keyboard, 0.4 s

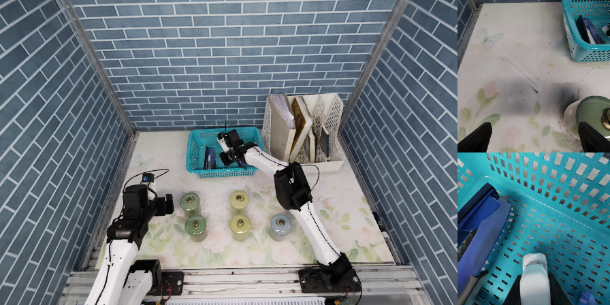R -29 851 661, -34 80 50, 83 0 56, 26. L -281 734 381, -1 66 75, 100 -1 2, 89. Camera 883, -1 78 63, 100 2 0

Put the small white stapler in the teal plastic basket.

R> z29
